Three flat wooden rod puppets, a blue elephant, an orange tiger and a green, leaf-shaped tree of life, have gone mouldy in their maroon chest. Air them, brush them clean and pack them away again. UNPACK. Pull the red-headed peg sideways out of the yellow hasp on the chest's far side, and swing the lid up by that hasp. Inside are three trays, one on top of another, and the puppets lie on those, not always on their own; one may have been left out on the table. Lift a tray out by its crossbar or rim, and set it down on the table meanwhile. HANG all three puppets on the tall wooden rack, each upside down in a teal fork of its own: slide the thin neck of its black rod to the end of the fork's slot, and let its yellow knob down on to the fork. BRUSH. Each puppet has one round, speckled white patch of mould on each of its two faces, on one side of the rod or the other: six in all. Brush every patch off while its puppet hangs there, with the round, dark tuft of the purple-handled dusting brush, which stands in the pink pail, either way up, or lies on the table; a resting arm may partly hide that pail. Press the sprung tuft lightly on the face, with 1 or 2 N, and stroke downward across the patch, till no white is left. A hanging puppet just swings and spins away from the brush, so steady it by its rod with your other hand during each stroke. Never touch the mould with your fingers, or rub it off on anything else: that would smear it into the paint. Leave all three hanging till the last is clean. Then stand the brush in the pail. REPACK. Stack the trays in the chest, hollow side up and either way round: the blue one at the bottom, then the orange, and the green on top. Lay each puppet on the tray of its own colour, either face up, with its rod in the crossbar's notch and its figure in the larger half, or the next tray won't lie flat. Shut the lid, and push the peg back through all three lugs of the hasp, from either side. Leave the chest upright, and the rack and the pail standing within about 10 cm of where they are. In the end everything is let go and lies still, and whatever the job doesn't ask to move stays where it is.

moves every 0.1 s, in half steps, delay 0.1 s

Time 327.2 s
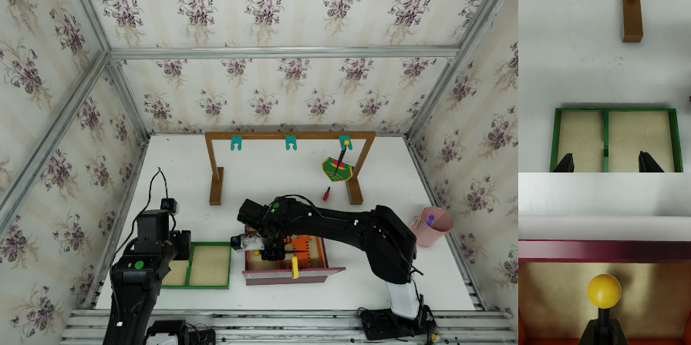C552 R512711339490599503495497600012 L449682337498578562600500504046

R497510501
R497508501
R500508500
R500508500
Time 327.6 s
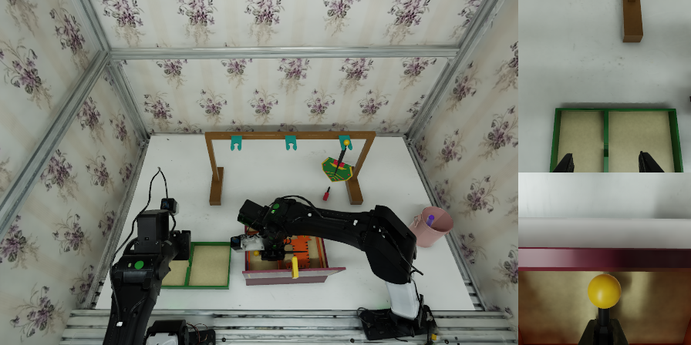C552 R512712339490599503495496600012 L449682337498578562600500504046

R500508500
R500506500
hold
hold
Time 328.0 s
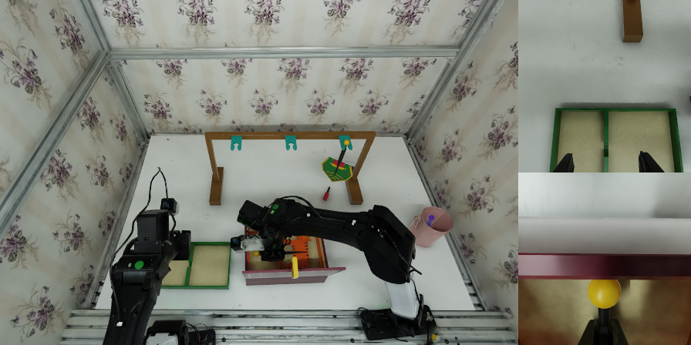C552 R512713339490599503495497600012 L449682337498578562600500504046

hold
hold
R498498499498500499528 L501520498483500501492
R499498497498500499528 L501540496468500500492
R498468499500500500521 L502548494458500499500
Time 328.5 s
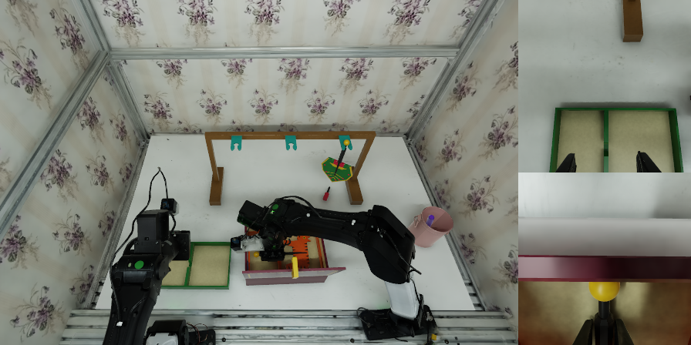C552 R512713339490600503495497600028 L449683337498580560600500504041

R497436501 L501550492456500500500
R497420501 L502538488464500501500
R512408502501504503500 L500534485466500500500
R531404502501510503500 L500534485464500501500
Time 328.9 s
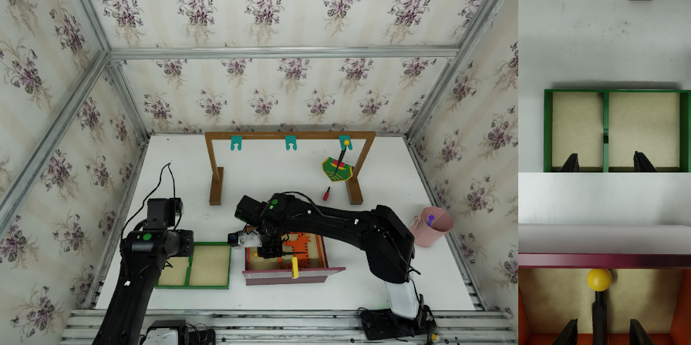C552 R510707339489599503495496600038 L449692336499591540600500504039

R536408499501512503500 L502532488466500500500
R553416511505524510500 L501538484462500500500
R572430519508534513500 L502540482460500502500
R570452518507532511500 L503532484466500502500
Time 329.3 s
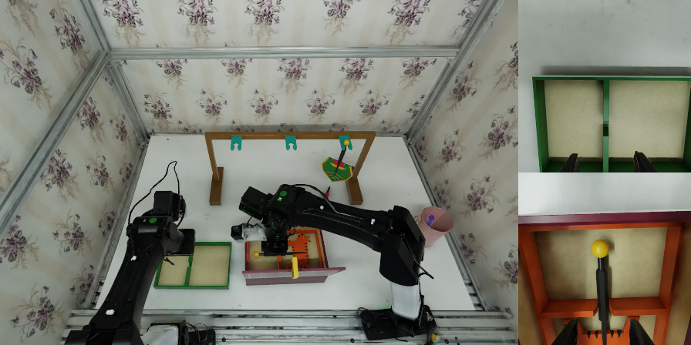C552 R515697339488599504502496600038 L449698336500597524600499504039

R570460523510536514500 L502536482462500500500
R569468527514540515500 L502538480460500502500
R560474523513534513500 L502532482464500501500
R560466530515538518500 L502520482474500502500
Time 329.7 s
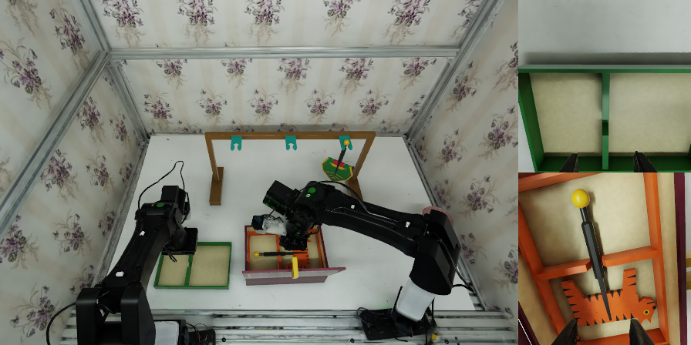C552 R528693340486599507520495598038 L449705335500600506600500504039

R563466533519540521500 L500504481487500502500
R557474527516534516500 L500496485491500501500
R560468530518536516500 L500496485493500502500
R560468534519540519500 L500496485493500502500
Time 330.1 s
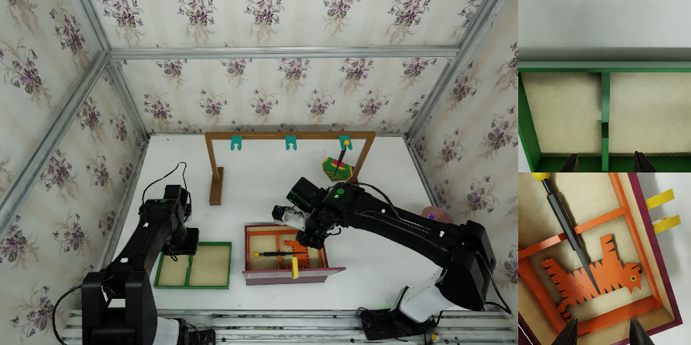C552 R538691343481597515537493593038 L449707335500600501600500503039

R554478528516534516500 L500496487493500502500
R560472528518536516500 L499496489493500502500
R564472529519538519500 L500498494
R555478526516532516500 L500500494
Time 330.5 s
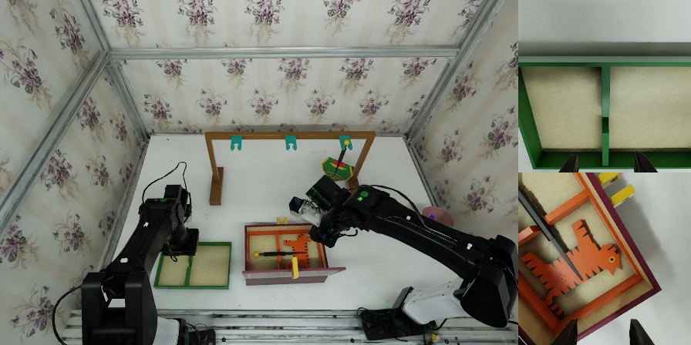C552 R547689345478595523553492584038 L449706334500600499600500503039

R561474526518536516500 L501502496
R564474529520538517500
R557480525517534514500
R562476524520536515500
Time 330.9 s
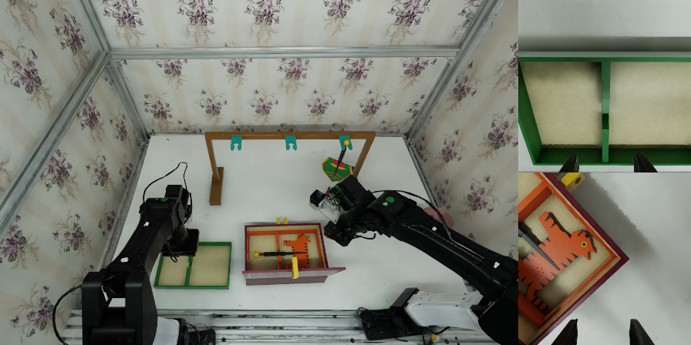C552 R558687347477592531568492573038 L449706333499600498600501503039

R565476525522540516500
R556482522517532512500
R561476526518536514500
R565478527520538515500
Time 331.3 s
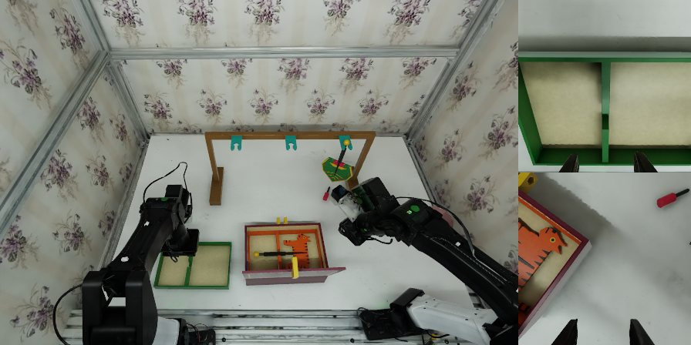C552 R567685348478589541580493559038 L449706333499600498600501503039

R556484522517532512500
R551480518519530512500
R546478521519530512500
R553482519519532512500
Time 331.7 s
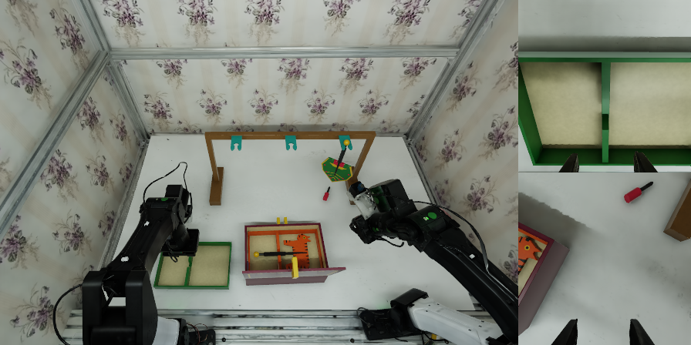C552 R576684350481585549589495545038 L449706333499600498600501503039

R537480516516522509500
R529482516517518507500
R524484516515516507500
R527484515515518507500
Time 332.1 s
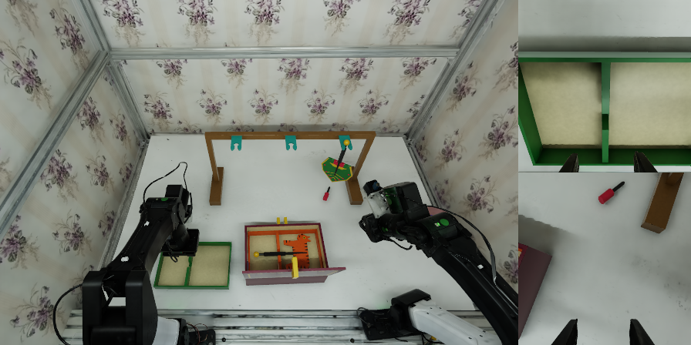C552 R582684351484583554594496534038 L449706333499600498600501503039

R525482514515516507500
R523482514515514507500
R521484513515514507500
R521484513515512507500
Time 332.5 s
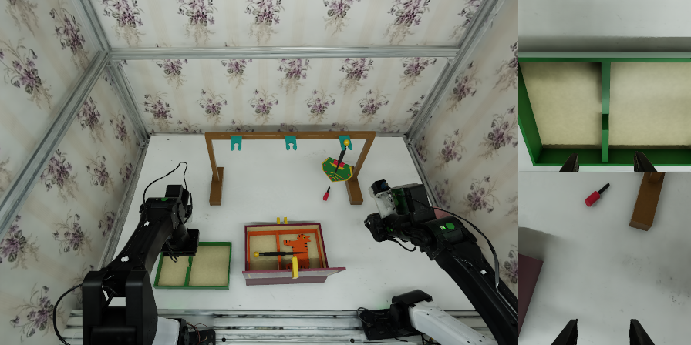C552 R586683352487581557596497526038 L449706333499600498600501503039

R517484512515512507500
R513484513513508504500
R505484512511506504500
R505486512510504503500
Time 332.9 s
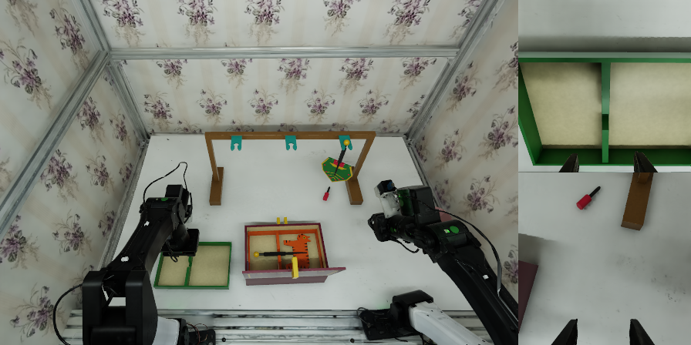C552 R588683352488580559598499522038 L449706333499600498600501503039

R503486511510504503500
R503486511510504501500
R503488509510502501500
R502490507508502501500
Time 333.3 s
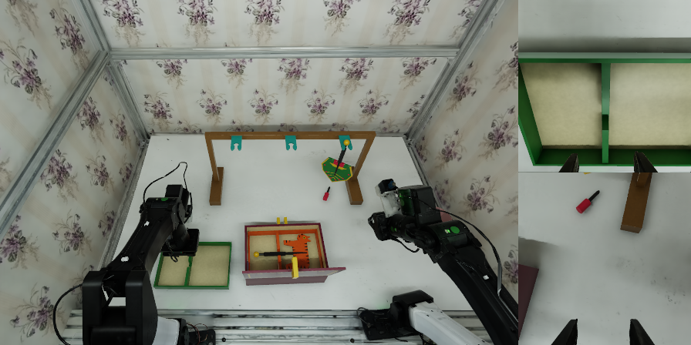C552 R588682352487578561598500521038 L449706333499600498600501503039

R503496503
hold
hold
hold
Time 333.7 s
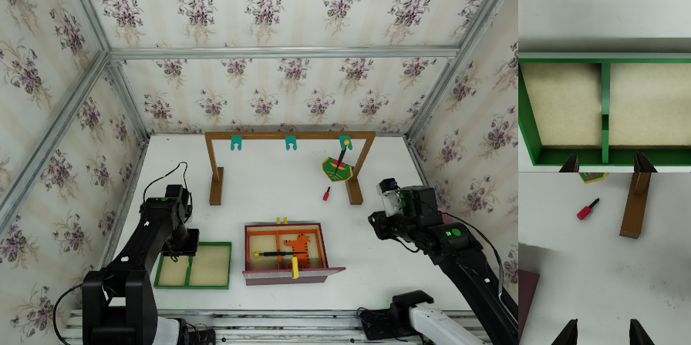C552 R588681353487577563598500521038 L449706333499600498600501503039

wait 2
L499526510503502499500
L500546521504504499500
L499560523504506499500
L500560513
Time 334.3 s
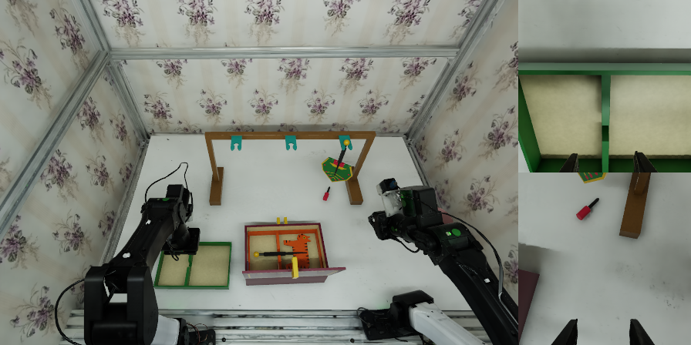C552 R588681353487577563598500521038 L449709335499600499600501503039

L499550508504504499500
L500542506
L499532502
L501528498
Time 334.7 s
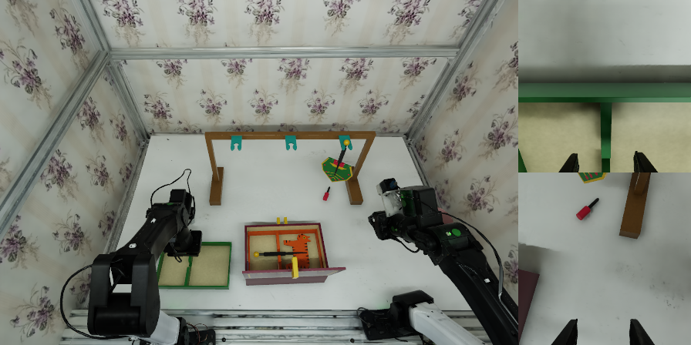C552 R588681353487577563598500521038 L449716337499600501600501503039

L499526496
L501528492
L501530490
L501530490
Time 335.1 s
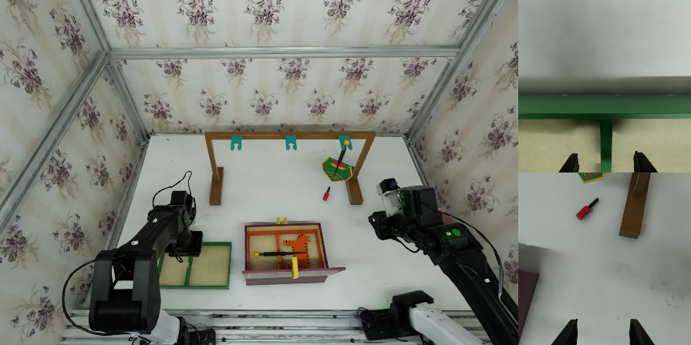C552 R588681353487577563598500521038 L449719338499600502600501503039

L501526490
L499520489
L500514487
L500512487
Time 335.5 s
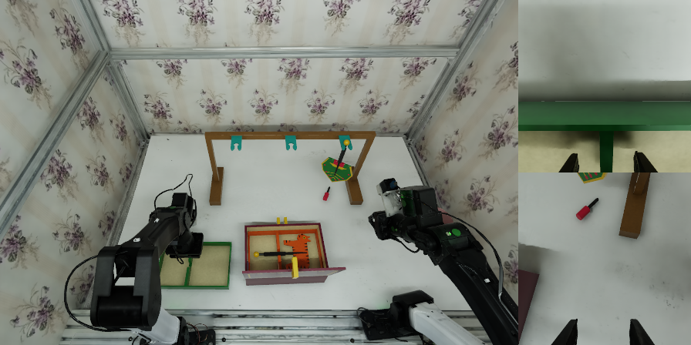C552 R588681353487577563598500521038 L449721338499600502600501503039

L500512485496504499500
L501512484496504499500
L500508487
L501504492
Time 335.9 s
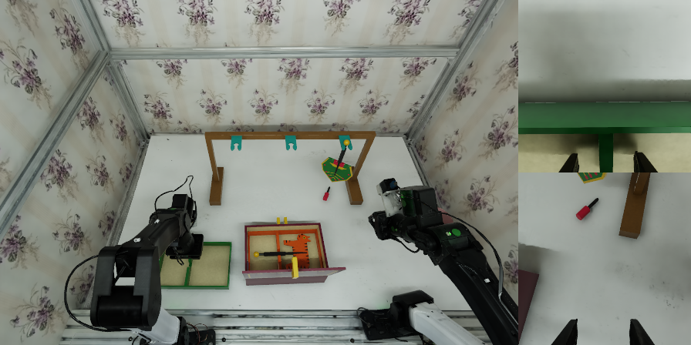C552 R588681353487577563598500521038 L449722337499600502600501502039

hold
hold
hold
hold
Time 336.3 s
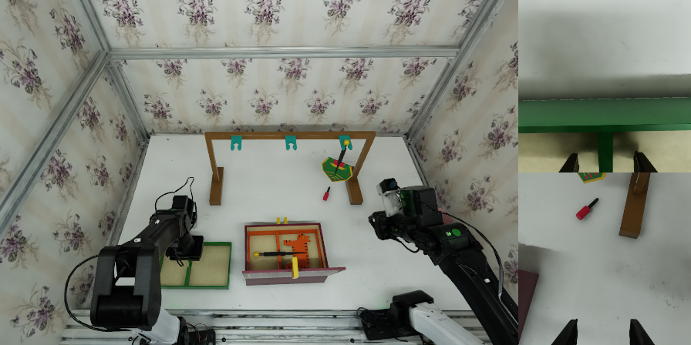C552 R588681353487577563598500521038 L449723337499600501600501501039

hold
L500498500500500500462
L499498502500500500461
L499498502500500500485
L499498502500500500493
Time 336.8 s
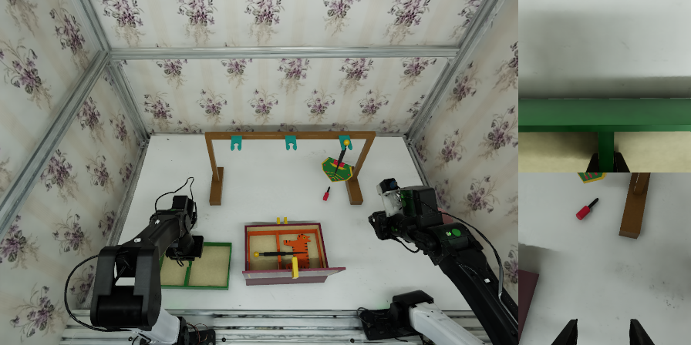C552 R588681353487577563598500521038 L449723337499600501600501501008

L502498501500500500493
L501498503500500500493
L500476500
L499454502
L506418508501498498493
L511388518504496495493
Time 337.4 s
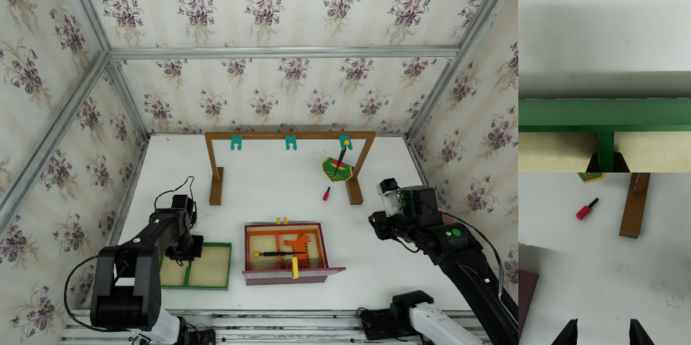C552 R588681353487577563598500521038 L449720336499600499600501501008

L530372524501494490493
L548372520498490487493
L570402510491490489493
L580434499488490492493
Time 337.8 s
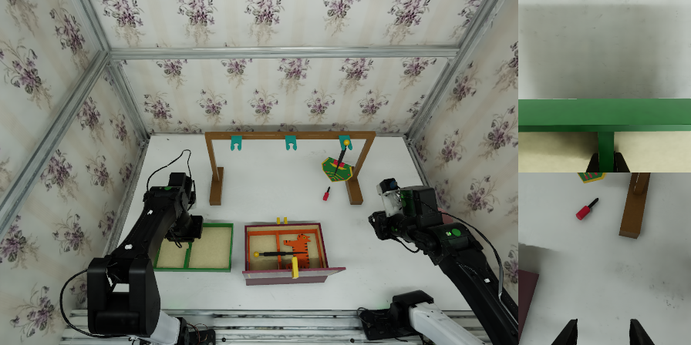C552 R588681353487577563598500521038 L453701344502600506600497501008

L584460494483488494493
L554480490484488497493
L556484497490486499493
L565488500492488499493
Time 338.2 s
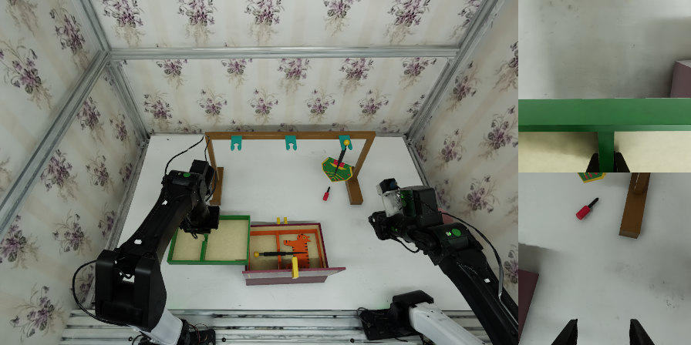C552 R588681353487577563598500521038 L466694345505600502600495501008

L580488505493490502493
L563490506495490503493
L560492503497488503493
L563490501498486506493
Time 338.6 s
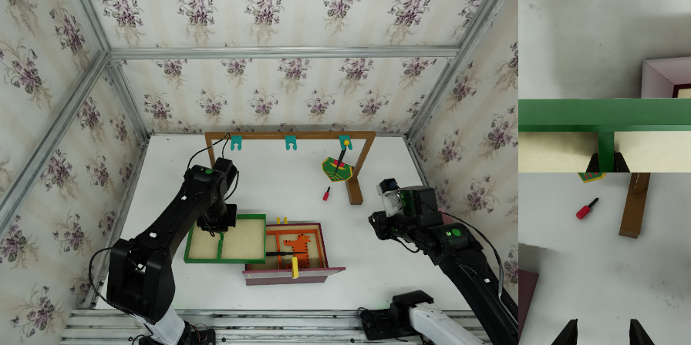C552 R588681353487577563598500521038 L478693346504600499600496501008

L578490504498488506493
L560492503498490506493
L556494501498490506493
L556494501500488506493
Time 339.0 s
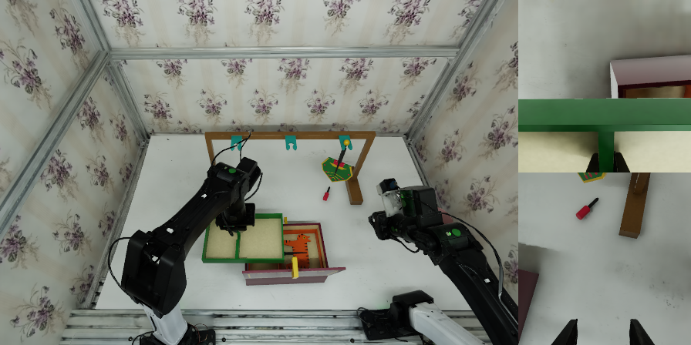C552 R588681353487577563598500521038 L490692346504600499600496502008

L573494502500488506493
L558496502500492506493
L556500497500490506493
L552502496500488506493
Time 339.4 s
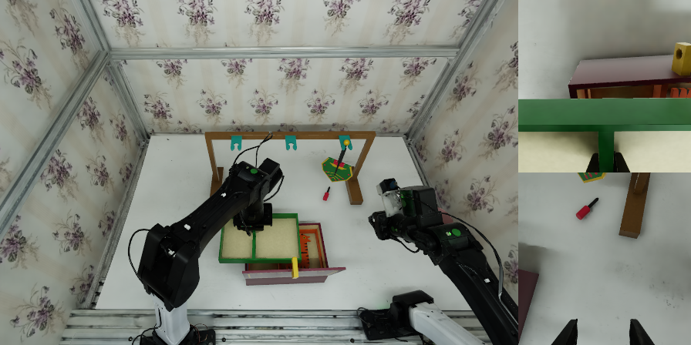C552 R588681353487577563598500521038 L501691346503600499600497502008

L556502497500490506493
L554504496500492506493
L534502498500492506493
L521506499500490506493
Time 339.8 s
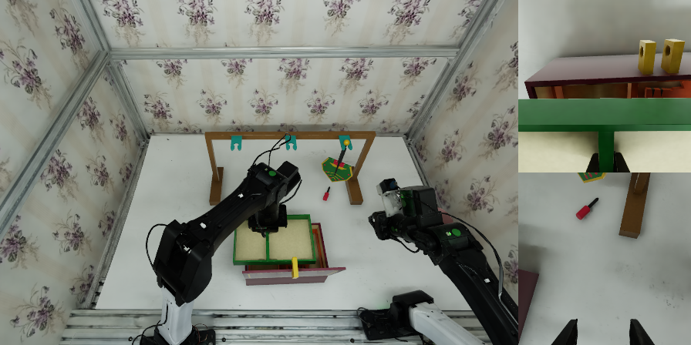C552 R588681353487577563598500521038 L511692345502600499600498504008

L515508499500492506493
L515510500500492506493
L515512500501494504493
L516510501501496504493
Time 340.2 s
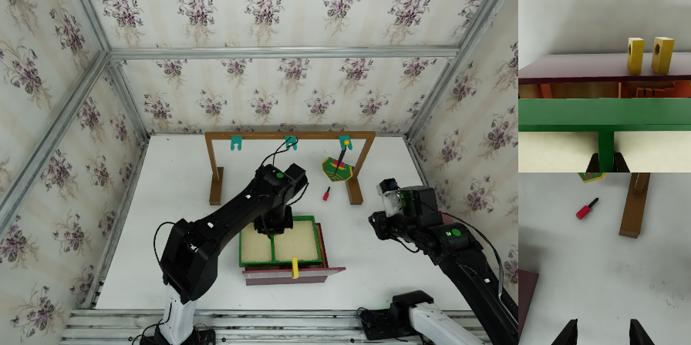C552 R588681353487577563598500521038 L514693344500600498600500506008

L516508501503496505493
L518510504503496503493
L516510503503496503493
L510506507503496503493
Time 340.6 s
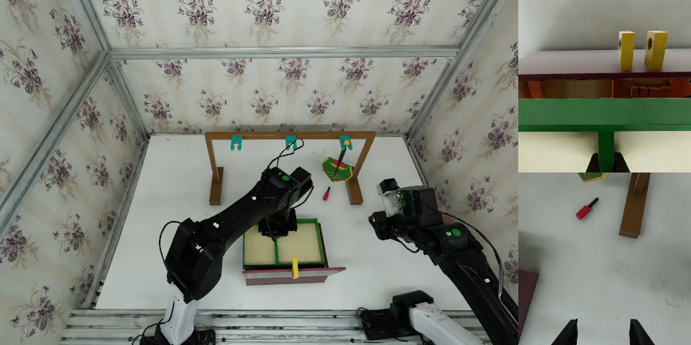C552 R588681353487577563598500521038 L516695343500600497600501506008

L506504508503494503493
L503502509503496503493
L503500509503496503493
L503500509
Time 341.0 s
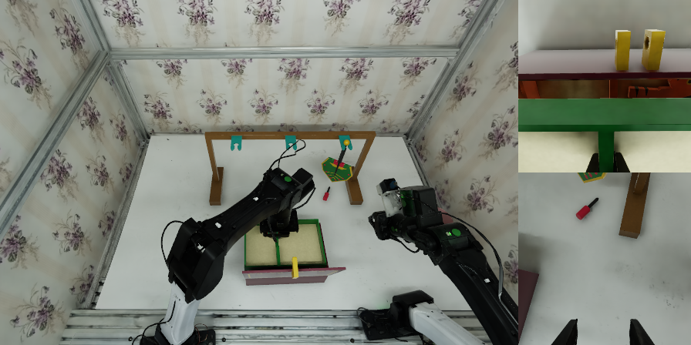C552 R588681353487577563598500521038 L517695343499600497600501506008

L502502507
L499502504
hold
hold
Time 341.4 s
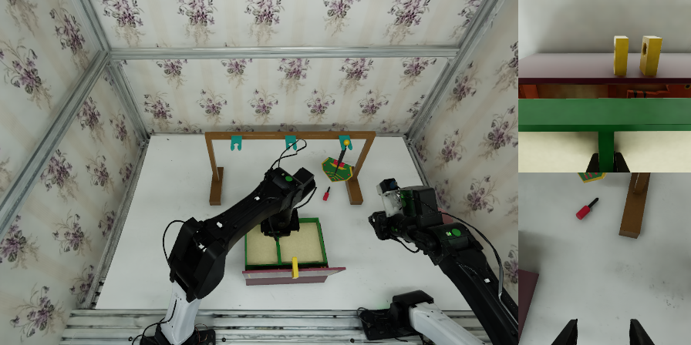C552 R588681353487577563598500521038 L517695344499600498600501507008

hold
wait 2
L505502497
L511506497502502501493
L511506497
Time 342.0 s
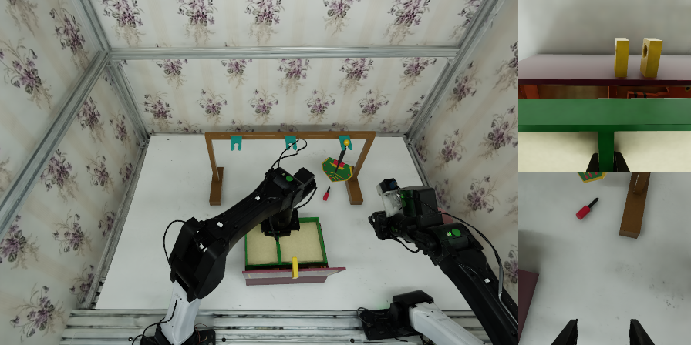C552 R588681353487577563598500521038 L517696344498600499600502508008

L509510499
L503514503
L501514504
L499514504
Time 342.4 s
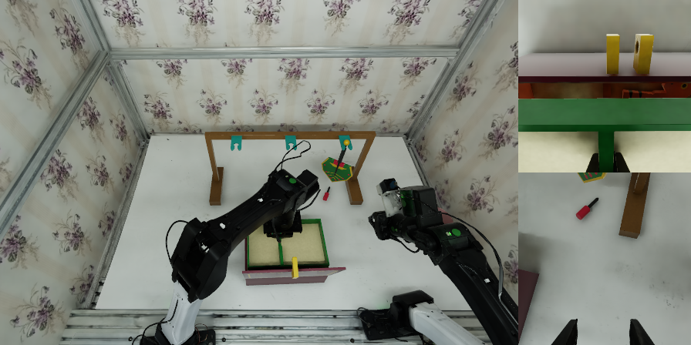C552 R588681353487577563598500521038 L519696344498600499600502507008

L497512501
L497510501
L498510499
L496512499
L498510499
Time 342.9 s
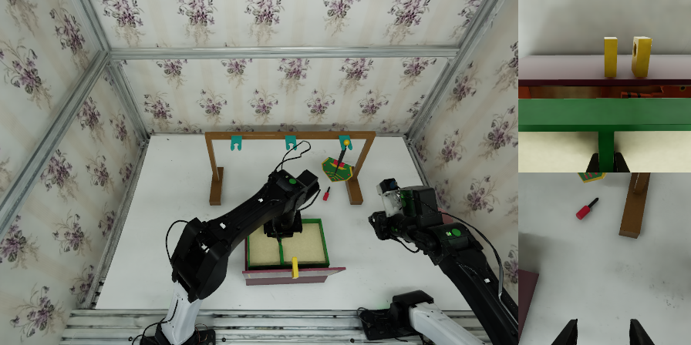C552 R588681353487577563598500521038 L519697344498600500600502507008

L498506499
hold
hold
hold
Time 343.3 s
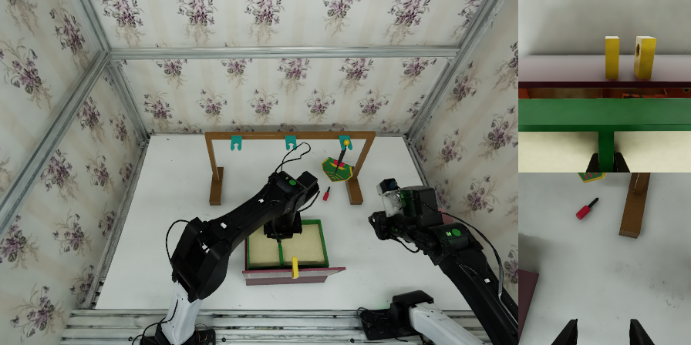C552 R588681353487577563598500521038 L519698344498600500600502507008

hold
L498506499
L497512501
L499516502
L501516503
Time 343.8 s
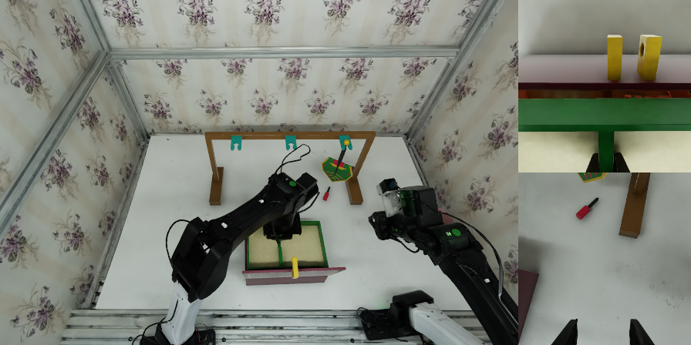C552 R588681353487577563598500521038 L518699344497600499600503507008

L503520503
L503522503
L503516503
L505514504
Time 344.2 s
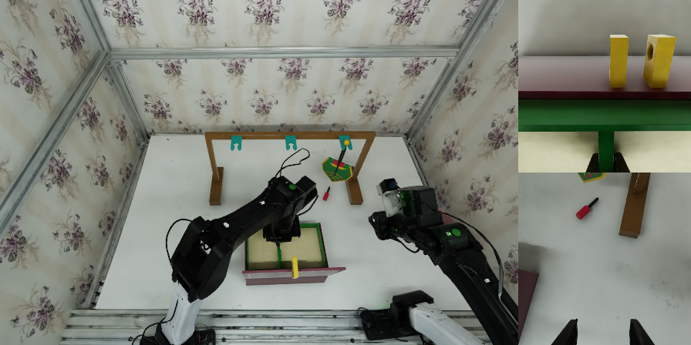C552 R588681353487577563598500521038 L518703343497600499600503507008

L503514503
L503516503
L501518503
L503514503
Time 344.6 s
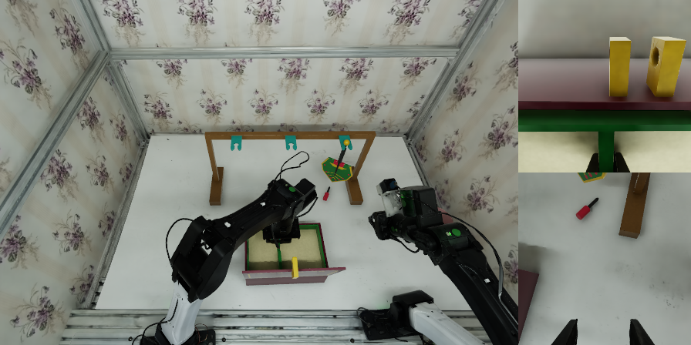C552 R588681353487577563598500521038 L518705344497600499600503507008

L503510503
L503504503
L501502503
hold
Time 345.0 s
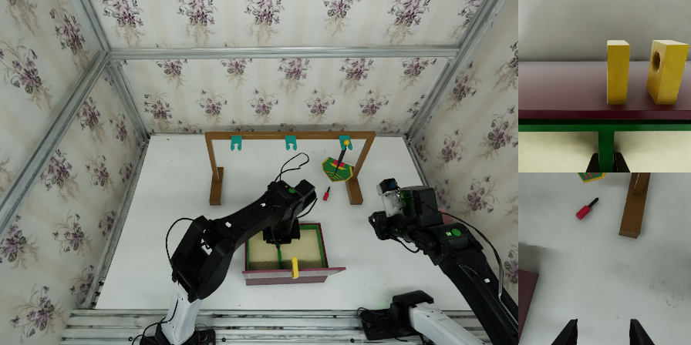C552 R588681353487577563598500521038 L519706344498600500600502507008

hold
R488494524513508498500 L502502501502500501531
R476488547527516496500 L500502500502500501531
R470482562535522495500 L496472501502500501522
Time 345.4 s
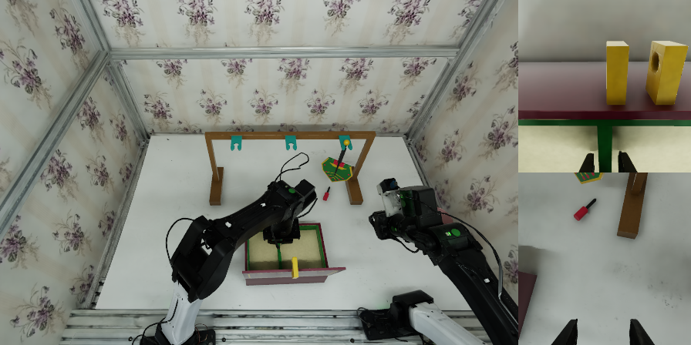C552 R588681354489576564598498520038 L519706344498600500600502507027

R473474571541528496500 L490442499
R484470568540530498500 L490424499
R488470563540530500500 L463426497511502499500
R487466559540528500500 L431438492517502499500
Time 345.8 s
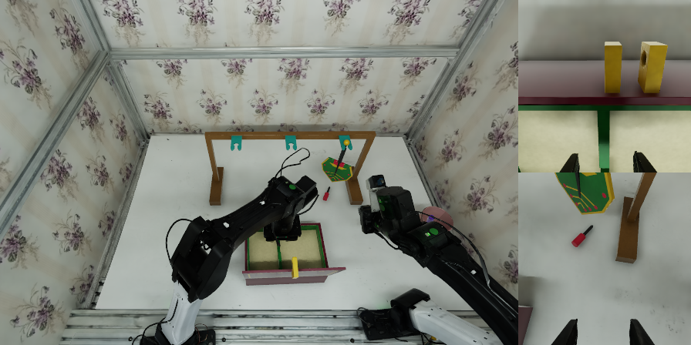C552 R582681361497566575599491512038 L519702345498600501600502507038

R482464555542526501500 L405444488521502500500
R488468544533522502500 L430448503520502496500
R487470540533522502500 L437454511525504495500
R486468542535522503500 L434466510527506496500
